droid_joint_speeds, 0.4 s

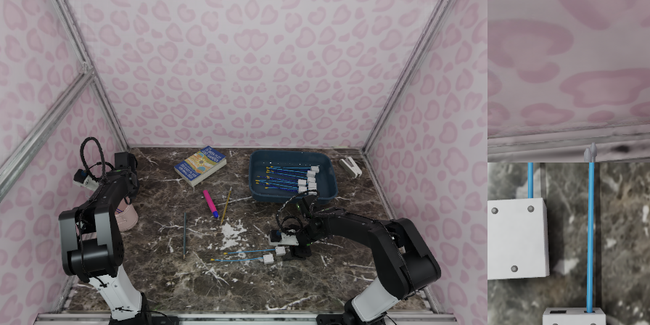R joints 19 93 45 -33 -30 -73, 231 -129 21, -5 53 -85, 100 9 -1, 55. L joints 11 101 73 -36 -52 -59, 358 515 145, 8 82 -56, 99 -11 -2, 12. Camera -133 39 890, 66 -3 -75, -2 -100 3

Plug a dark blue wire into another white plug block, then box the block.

[0.00, 0.00, 0.00, 0.00, 0.00, 0.00, 0.39, -0.01, -0.02, -0.03, 0.00, 0.00, -0.02, 0.86]
